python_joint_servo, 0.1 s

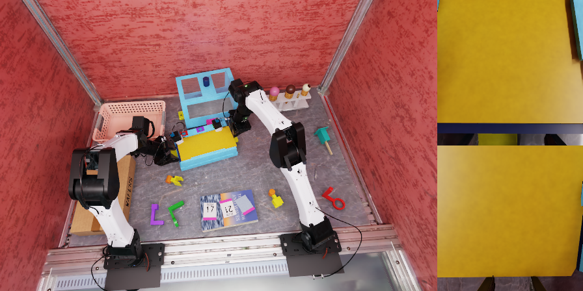R joints 22 147 142 -82 -14 -82, 453 -82 65, -3 24 -97, 97 25 3, 26. L joints -4 110 68 -33 38 67, 374 175 45, 16 -62 -77, -97 -24 0, 50. Camera -119 4 887, 53 -1 -85, -6 -100 -2
right.servo_j([0.378, 2.561, 2.477, -1.425, -0.246, -1.439])
right.gripper.move(0.026)
left.servo_j([-0.064, 1.924, 1.183, -0.577, 0.657, 1.162])
left.gripper.move(0.050)

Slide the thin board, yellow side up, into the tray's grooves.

right.servo_j([0.418, 2.579, 2.487, -1.411, -0.339, -1.434])
right.gripper.move(0.027)
left.servo_j([-0.087, 1.921, 1.186, -0.542, 0.724, 1.164])
